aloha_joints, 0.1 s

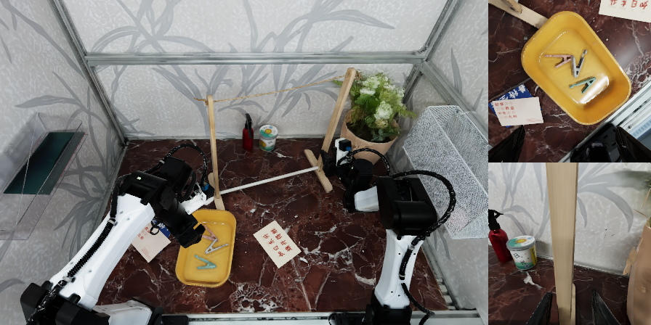R joints -2 124 57 63 -19 -2, 550 -266 129, 95 30 -7, 30 -95 1, 40. L joints -21 73 73 -78 5 25, 215 204 202, 13 -15 -98, -74 -68 0, 92. Camera -123 50 886, 64 0 -77, -1 -100 0
[-0.373, 1.282, 1.279, -1.370, 0.088, 0.444, 0.98, -0.034, 2.156, 0.991, 1.105, -0.334, -0.029, 0.43]

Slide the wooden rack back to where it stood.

[-0.373, 1.282, 1.279, -1.370, 0.088, 0.444, 1.00, -0.017, 2.178, 1.032, 1.062, -0.308, -0.018, 0.38]
